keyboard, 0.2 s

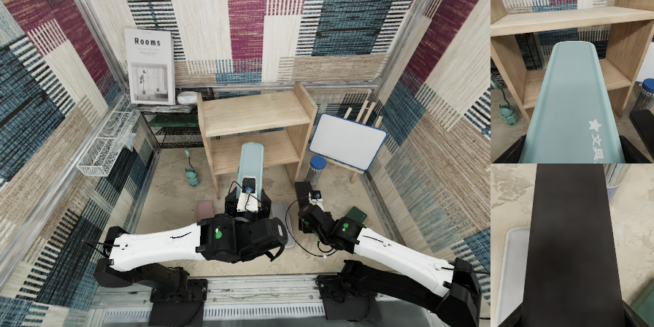R 236 759 356, 1 73 69, 100 -2 1, 69. L -1 519 320, 7 22 97, 100 4 -8, 74. Camera 897, -2 77 64, 100 2 0

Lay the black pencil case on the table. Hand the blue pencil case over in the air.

R> d8 f22 s7 e2 x41 L> d5 f23 s3 k1 x41
